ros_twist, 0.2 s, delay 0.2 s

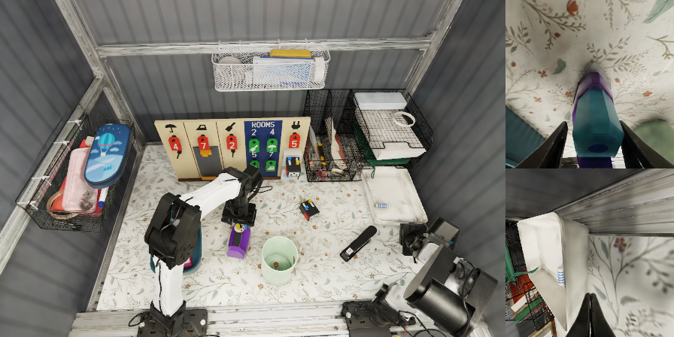R 242 -472 43, 65 -19 -74, -75 4 -67, 0. L 294 100 61, -7 2 -100, -21 -98 0, 61. Camera -112 57 900, 61 -1 -79, -4 -100 -2

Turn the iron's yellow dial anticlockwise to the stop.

right_twist: {linear: {x: 0.000, y: 0.000, z: 0.000}, angular: {x: 0.00, y: 0.00, z: 0.00}}
right_gripper: {position: 0.000}
left_twist: {linear: {x: -0.005, y: -0.003, z: 0.159}, angular: {x: -0.12, y: -0.10, z: -1.29}}
left_gripper: {position: 0.050}
